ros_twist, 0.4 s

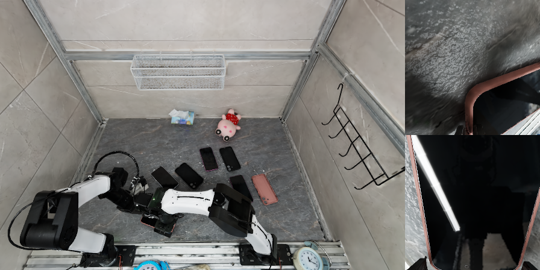R 113 72 28, -1 -2 -100, 95 -32 0, 72. L 164 208 22, -19 -51 -84, -27 -79 54, 10. Camera -117 -57 888, 64 -1 -77, -1 -100 0

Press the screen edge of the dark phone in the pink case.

right_twist: {linear: {x: 0.002, y: -0.001, z: -0.016}, angular: {x: -0.01, y: 0.00, z: 0.00}}
right_gripper: {position: 0.072}
left_twist: {linear: {x: 0.000, y: 0.000, z: 0.000}, angular: {x: 0.00, y: 0.00, z: 0.00}}
left_gripper: {position: 0.009}
